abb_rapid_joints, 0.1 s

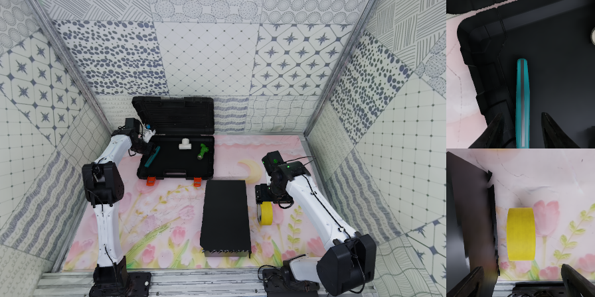R joints 14 78 70 -74 2 15, 244 -243 165, 12 0 -99, -1 -100 0, 79. L joints 2 139 124 -50 9 19, 574 306 62, 40 -15 -90, -32 -95 1, 39. Camera -89 -39 894, 63 -3 -78, -3 -100 2
T_ROB_R: MoveAbsJ [14.3,77.8,69.6,-73.9,2.0,15.5], vmax, fine, tool0;
T_ROB_R: g_MoveTo 79.1;
T_ROB_L: MoveAbsJ [2.3,139.3,123.6,-49.6,8.9,19.1], vmax, fine, tool0;
T_ROB_L: g_MoveTo 39.2;

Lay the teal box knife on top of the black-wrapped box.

T_ROB_R: MoveAbsJ [14.4,78.2,73.1,-77.6,2.0,15.6], vmax, fine, tool0;
T_ROB_R: g_MoveTo 80.0;
T_ROB_L: MoveAbsJ [2.3,139.3,123.6,-49.5,8.9,19.1], vmax, fine, tool0;
T_ROB_L: g_MoveTo 39.1;
